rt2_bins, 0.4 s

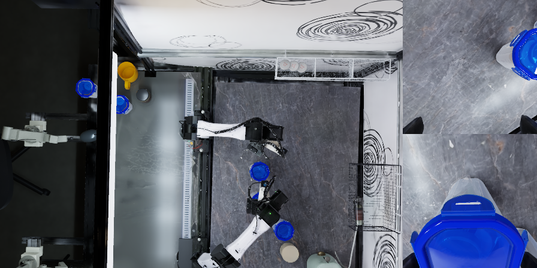R 272 -22 150, 0 0 -100, 100 -5 0, 94. L 276 260 236, 29 -21 -93, -57 -82 1, 94. Camera 23 256 2016, -1 2 -100, 100 2 -1

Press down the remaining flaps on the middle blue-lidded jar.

0 128 128 128 128 128 128 0 128 128 128 128 128 128 1
